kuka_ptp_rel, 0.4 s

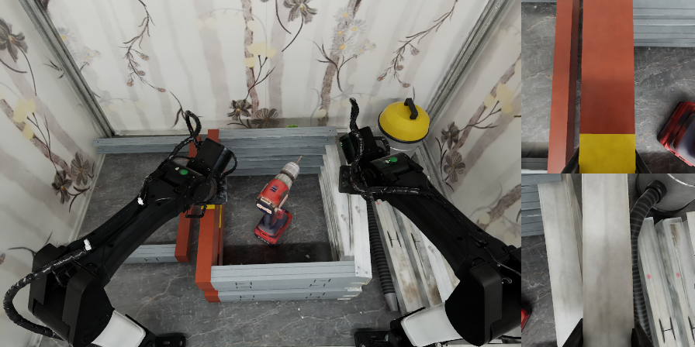R joints 19 87 75 -51 19 23, 362 -235 195, 50 -16 -85, -16 -98 9, 34. L joints -31 91 78 -51 -14 -30, 350 146 184, 49 1 -87, 1 -100 0, 33. Camera -81 20 876, 57 -1 -82, -2 -100 -1

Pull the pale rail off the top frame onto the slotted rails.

R: PTP_REL {A1 -1.11, A2 -0.89, A3 -0.67, A4 1.32, A5 -3.58, A6 -6.20}
R: GRIP(0.0)
L: PTP_REL {A1 -0.26, A2 -0.01, A3 -0.11, A4 0.28, A5 1.24, A6 2.21}
L: GRIP(0.0)
